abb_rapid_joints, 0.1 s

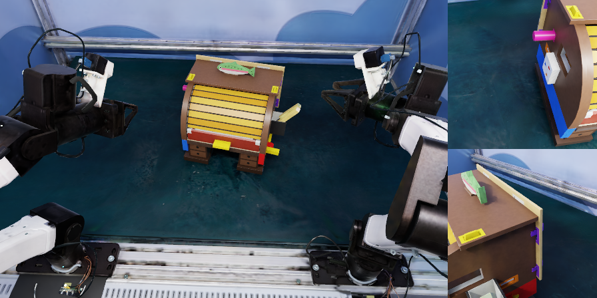R joints -20 63 34 6 -67 -18, 308 -253 226, 66 73 -17, 74 -67 -5, 41. L joints -23 33 35 -27 0 -5, 237 204 223, 83 -35 -43, -35 -93 8, 54. Camera -296 -34 686, 67 3 -74, 4 -100 0
T_ROB_R: MoveAbsJ [-20.3,62.5,34.2,6.3,-66.7,-18.4], vmax, fine, tool0;
T_ROB_R: g_MoveTo 41.0;
T_ROB_L: MoveAbsJ [-23.1,32.5,35.4,-27.2,-0.3,-5.3], vmax, fine, tool0;
T_ROB_L: g_MoveTo 54.3;

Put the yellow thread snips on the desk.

T_ROB_R: MoveAbsJ [-21.5,62.0,37.0,-0.2,-69.4,-21.3], vmax, fine, tool0;
T_ROB_R: g_MoveTo 42.0;
T_ROB_L: g_MoveTo 54.5;
